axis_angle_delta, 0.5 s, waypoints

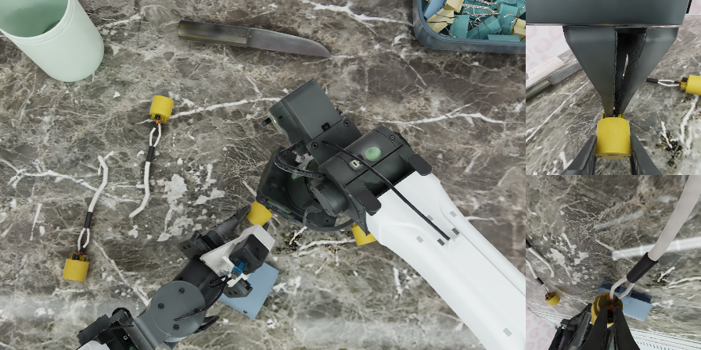R 298 -27 97, -6 38 -92, -43 -84 -32, 8. L 273 2 81, 71 -60 -35, -69 -68 -24, 31. Camera 225 4 768, 16 -2 -99, -1 -100 2

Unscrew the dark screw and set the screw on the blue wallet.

right position: 0.1 0.0 0.1; rotation: 0.00 -0.44 0.90 3.1; gripper: 0.2
left position: 0.1 0.0 0.2; rotation: -0.90 -0.38 0.20 0.7; gripper: 0.0
